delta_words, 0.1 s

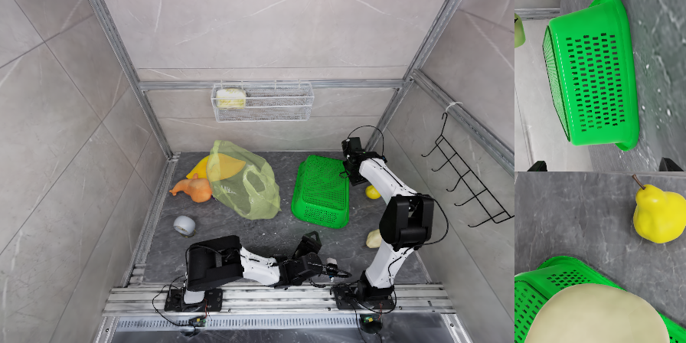R 434 715 577, 47 78 41, 27 31 -91, 63. L 205 778 304, 51 37 78, -22 93 -30, 67. Camera 883, 0 77 64, 100 0 0

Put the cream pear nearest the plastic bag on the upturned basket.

R left 28 down 5 away 28 tipnear 1 ccw 4 close 5 L right 0 tipaway 0 open 1
